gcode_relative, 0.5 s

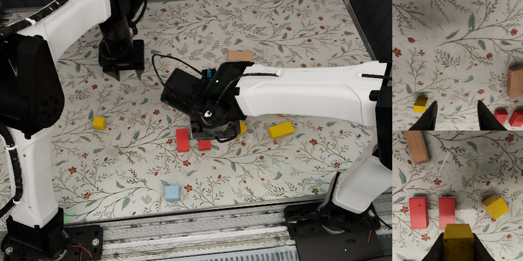R 214 -61 82, 31 -4 -95, -1 -100 4, 29. L 383 132 91, -1 0 -100, -1 -100 0, 50. Camera -114 11 708, 46 -5 -88, -10 -100 0

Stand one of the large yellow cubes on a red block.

T1 G91 G1 X3.3 Y5.1 Z-13.0 A0.0 B0.0 C0.0 S22.1
T2 G91 G1 X0.0 Y0.0 Z0.0 A0.0 B0.0 C0.0 S50.3
